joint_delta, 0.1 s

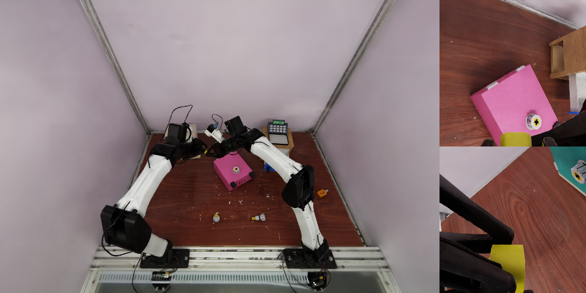R joints 39 127 127 -46 -40 2, 387 123 231, 4 84 -55, 78 -36 -50, 4. L joints -15 85 82 -39 16 -31, 396 153 259, 61 -46 -65, -4 -83 55, 35. Camera -112 59 873, 64 1 -77, 0 -100 -2

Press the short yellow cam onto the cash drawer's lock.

R479483502445520553496 L520468520447511520501
